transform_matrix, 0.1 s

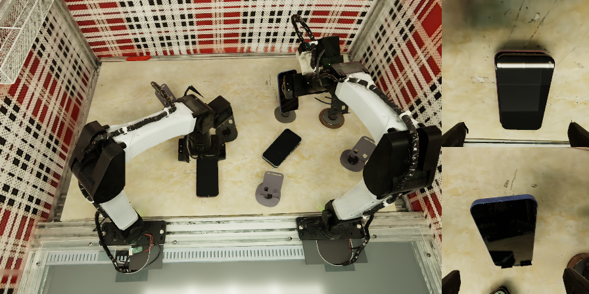R 419 -233 187, 59 13 -80, 20 -98 -1, 93. L 208 83 96, -3 1 -100, 1 -100 -1, 93. Camera -143 24 829, 47 0 -88, -2 -100 -2
right matrix: 0.782 0.196 0.592 0.419 0.151 -0.980 0.126 -0.233 0.605 -0.009 -0.796 0.187; gripper: 0.093
left matrix: 0.999 0.009 -0.033 0.208 0.009 -1.000 0.010 0.083 -0.033 -0.011 -0.999 0.096; gripper: 0.093

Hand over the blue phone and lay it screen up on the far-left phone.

right matrix: 0.738 0.239 0.632 0.443 0.183 -0.971 0.154 -0.228 0.650 0.002 -0.760 0.181; gripper: 0.094
left matrix: 0.999 0.010 -0.032 0.208 0.010 -1.000 0.010 0.083 -0.031 -0.010 -0.999 0.096; gripper: 0.094
